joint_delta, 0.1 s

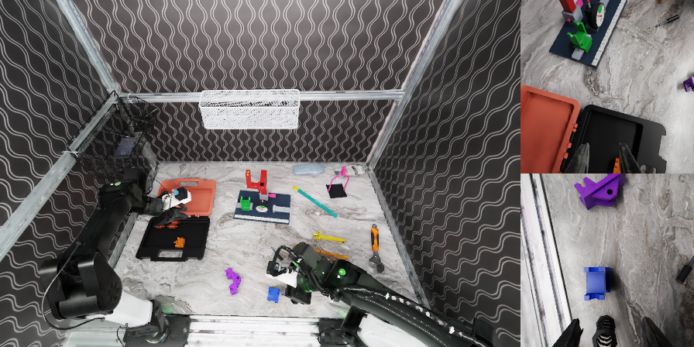R joints 52 54 37 -44 -12 -21, 115 -102 114, 12 49 -86, 97 -24 -1, 51. L joints 10 89 76 -66 41 81, 320 253 200, 26 -61 -75, -95 -29 -10, 27. Camera -82 -44 870, 66 4 -75, 3 -100 -3

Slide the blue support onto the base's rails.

R534510487544531541501 L532466497464478515499
